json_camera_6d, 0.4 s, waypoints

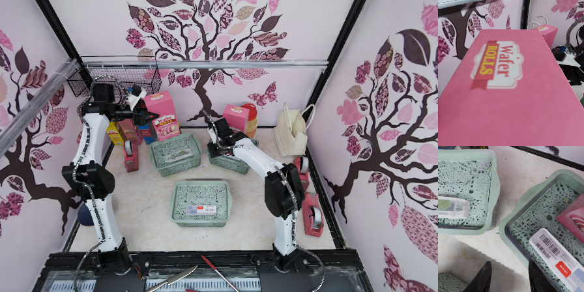R -21 17 918, -33 14 94, 88 -30 35, 41. L -279 -148 828, 83 -12 54, 45 70 -55, 61. Camera 891, 0 -64 -77
{"right": {"position": [-0.021, 0.017, 0.918], "rotation": [-0.333, -0.943, 0.022, 0.885, -0.305, 0.352], "gripper": 0.041}, "left": {"position": [-0.279, -0.148, 0.828], "rotation": [0.315, -0.704, -0.637, 0.454, 0.701, -0.550], "gripper": 0.061}}

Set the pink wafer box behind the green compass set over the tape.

{"right": {"position": [0.031, 0.049, 0.904], "rotation": [-0.306, -0.939, 0.158, 0.913, -0.242, 0.328], "gripper": 0.042}, "left": {"position": [-0.274, -0.144, 0.848], "rotation": [0.317, -0.716, -0.622, 0.447, 0.691, -0.568], "gripper": 0.021}}
